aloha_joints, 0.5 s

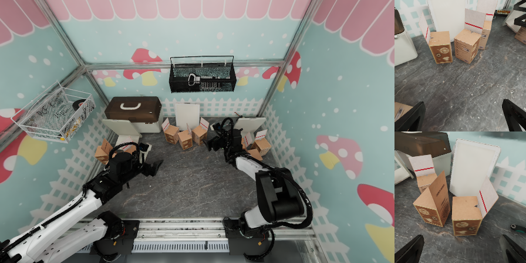R joints 9 91 46 24 -28 -11, 427 -151 163, 72 60 -34, 64 -76 1, 92. L joints -29 53 33 -8 1 1, 284 145 175, 75 -44 -49, -50 -87 0, 93. Camera -55 -76 795, 63 0 -77, 0 -100 0
[-0.512, 0.929, 0.568, -0.133, 0.020, 0.018, 1.00, 0.152, 1.591, 0.798, 0.422, -0.491, -0.186, 0.99]

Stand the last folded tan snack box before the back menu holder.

[-0.512, 0.929, 0.568, -0.133, 0.020, 0.018, 1.00, 0.151, 1.602, 0.778, 0.389, -0.433, -0.170, 1.00]
